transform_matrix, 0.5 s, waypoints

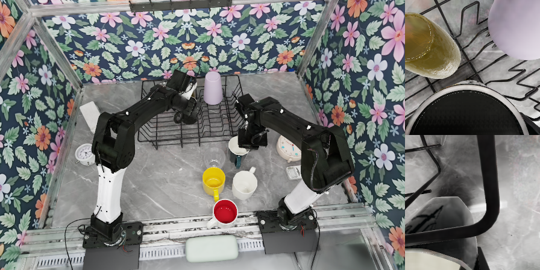R 258 -206 94, 1 1 -100, -18 -98 -1, 6. L 476 17 105, 46 -29 -84, -53 -85 0, 95. Camera -162 -8 885, 53 -3 -85, -8 -100 -2
right matrix: 0.984 -0.179 0.009 0.258 -0.179 -0.984 0.006 -0.206 0.008 -0.008 -1.000 0.094; gripper: 0.006
left matrix: 0.714 -0.527 0.461 0.476 -0.443 -0.850 -0.286 0.017 0.542 0.000 -0.840 0.105; gripper: 0.095

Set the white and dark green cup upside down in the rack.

right matrix: 0.984 -0.175 -0.015 0.240 -0.175 -0.985 0.000 -0.214 -0.015 0.002 -1.000 0.108; gripper: 0.000
left matrix: 0.727 -0.499 0.471 0.449 -0.381 -0.864 -0.328 0.030 0.571 0.059 -0.819 0.164
